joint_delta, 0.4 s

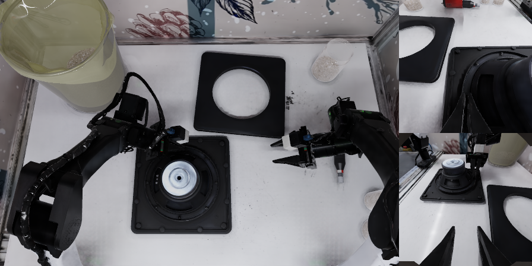R joints -6 118 77 -67 -60 -109, 335 -194 98, -5 88 -48, 100 6 0, 41. L joints -15 121 75 -30 51 70, 365 70 42, -6 -78 -62, -100 5 3, 7. Camera 147 2 848, 31 1 -95, 0 -100 -1

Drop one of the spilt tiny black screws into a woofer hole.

R500500500500500500499 L501506508492503501515
